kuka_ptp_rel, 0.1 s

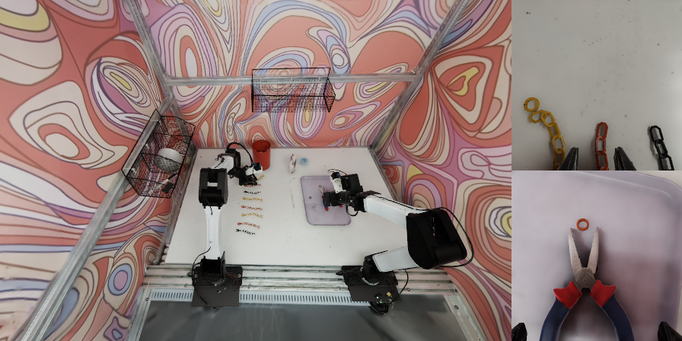R joints 13 83 40 -12 2 0, 338 -232 56, 56 10 -82, 20 -98 2, 91. L joints -4 135 103 -52 44 81, 457 151 32, 2 -70 -71, -100 -4 1, 27. Camera -154 115 880, 63 3 -78, 0 -100 -4

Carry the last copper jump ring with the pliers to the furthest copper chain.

R: PTP_REL {A1 0.11, A2 0.61, A3 -0.49, A4 1.00, A5 0.17, A6 -0.03}
R: GRIP(92.4)
L: GRIP(27.0)
